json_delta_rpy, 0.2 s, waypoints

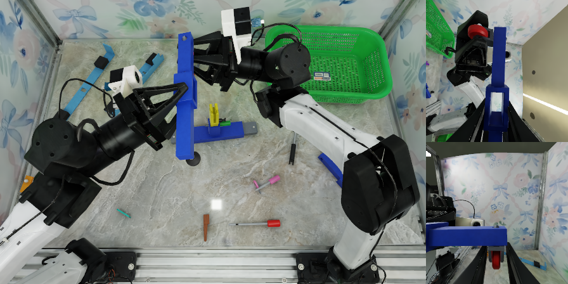R 357 57 412, -4 96 29, 100 4 -1, 31. L 250 54 441, 52 -83 19, -1 22 98, 30. Camera -2 0 844, 39 1 -92, 0 -100 -1

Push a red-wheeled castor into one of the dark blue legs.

{"right": {"position": {"x": -0.3, "y": -25.2, "z": 3.9}, "rotation": {"roll": 0.0, "pitch": -0.4, "yaw": 0.2}, "grip": 0.34}, "left": {"grip": 0.00}}
